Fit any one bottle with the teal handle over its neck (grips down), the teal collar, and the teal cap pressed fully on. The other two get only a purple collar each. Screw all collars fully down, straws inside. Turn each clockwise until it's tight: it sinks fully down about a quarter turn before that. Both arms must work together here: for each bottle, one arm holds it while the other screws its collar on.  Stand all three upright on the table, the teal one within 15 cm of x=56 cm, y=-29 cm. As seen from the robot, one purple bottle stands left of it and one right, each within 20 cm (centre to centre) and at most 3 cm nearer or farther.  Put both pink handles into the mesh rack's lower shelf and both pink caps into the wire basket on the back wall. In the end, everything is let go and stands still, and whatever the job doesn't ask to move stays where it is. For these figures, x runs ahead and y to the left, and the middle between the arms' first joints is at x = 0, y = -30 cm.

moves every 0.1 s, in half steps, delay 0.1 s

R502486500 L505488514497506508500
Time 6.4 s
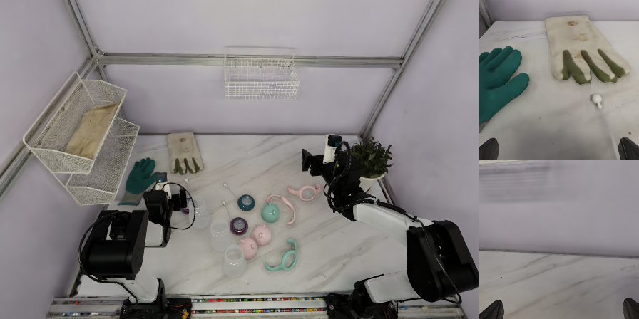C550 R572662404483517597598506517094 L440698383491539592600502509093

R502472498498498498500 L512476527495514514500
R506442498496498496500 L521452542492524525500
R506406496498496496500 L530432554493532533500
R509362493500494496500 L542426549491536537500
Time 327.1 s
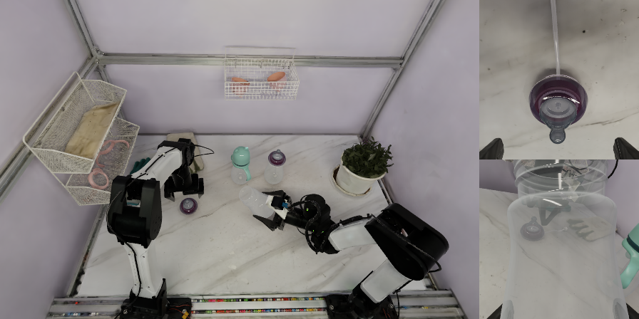C550 R521686361411518542536471589078 L458698374503600500599497515085

hold
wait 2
L502516502
L504534500
L504552498
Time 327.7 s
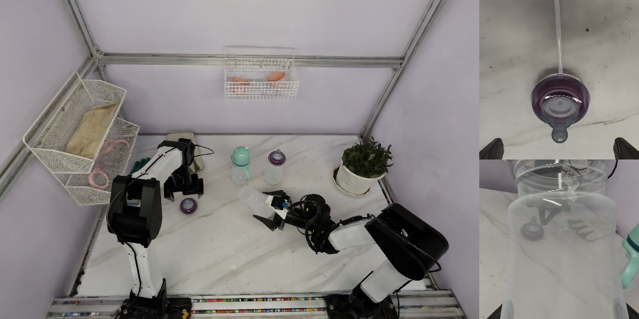C550 R521686361411518542536471589078 L458699374502600499599498516085

L504562494
L504558496
L504544502
L504534504
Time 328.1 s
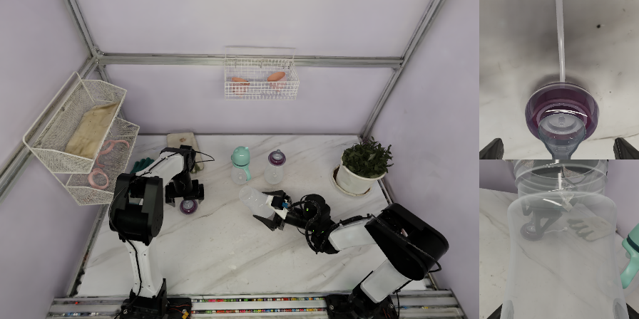C550 R521686361411518542536471589078 L458706373502600497599498516085

L504530502
L504530498
L502532496
L502528496
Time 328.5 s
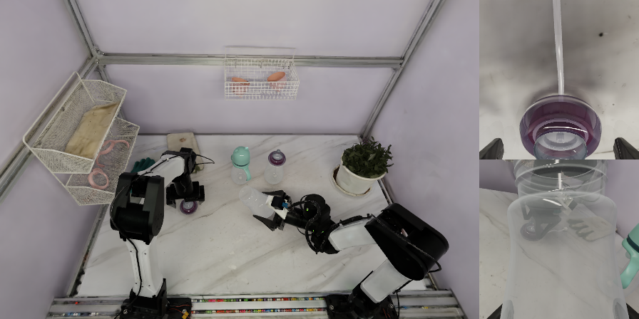C550 R521686361411518542536471589078 L458709374503600499599498516085

L502528496
L504526496
L504522494
L504518494
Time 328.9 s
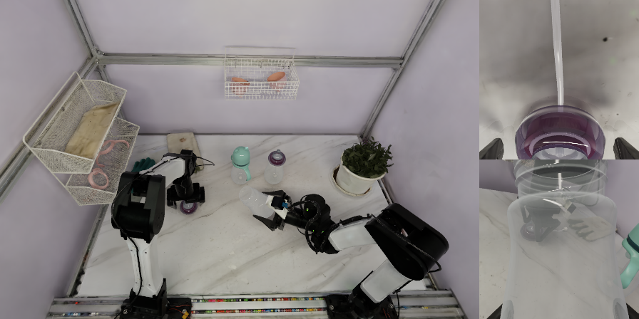C550 R521686361411518542536471589078 L458712374503600499599498516085

L502514494500500498460
L501512492500500500460
L501512492498502500460
L503512490498502500460
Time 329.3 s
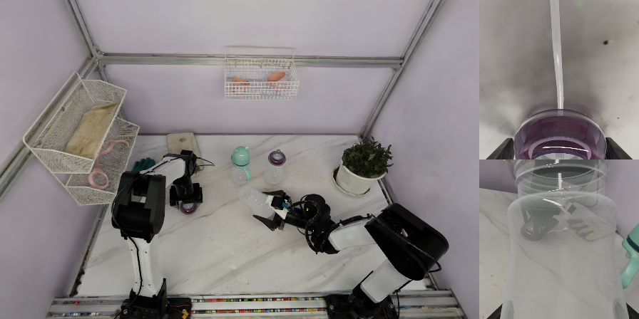C550 R521686361411518542536471589078 L458712375503600500599497516068

L501512492498502500460
L501512492
L499512492
L499512492
L499512492
L499512492
L499512492
L501512490
L501512490
R486496501500490506490 L501494490
R472492502503482512490 L499474492
R458488501506470520490 L501444490498500498490
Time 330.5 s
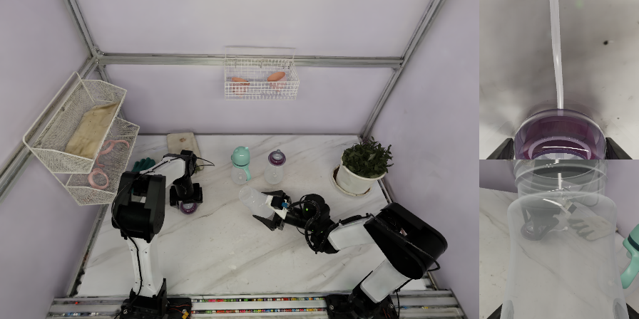C550 R520687361411518541535471589078 L458712375503600500599497516068

R452478496510462527490 L505416492500498496490
R463472491510468525490 L506416498
R471470486512468525490 L516410495507492491490
R479470484512470523490 L523414486505486486490
